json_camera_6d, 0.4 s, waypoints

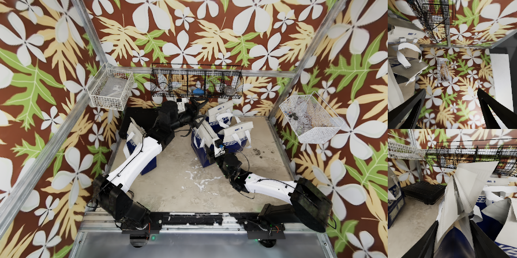R 90 81 796, -40 -66 64, 91 -35 22, 56. L 50 -90 670, 82 -41 39, 3 -65 -76, 94. Camera 889, 2 -63 -78
{"right": {"position": [0.090, 0.081, 0.796], "rotation": [-0.080, -0.666, -0.741, 0.912, -0.349, 0.216], "gripper": 0.056}, "left": {"position": [0.050, -0.090, 0.670], "rotation": [-0.566, -0.638, 0.521, 0.034, -0.650, -0.759], "gripper": 0.094}}

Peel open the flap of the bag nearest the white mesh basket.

{"right": {"position": [0.095, 0.134, 0.720], "rotation": [-0.007, -0.632, -0.775, 0.707, -0.551, 0.443], "gripper": 0.046}, "left": {"position": [0.050, -0.090, 0.670], "rotation": [-0.568, -0.637, 0.521, 0.034, -0.651, -0.759], "gripper": 0.094}}
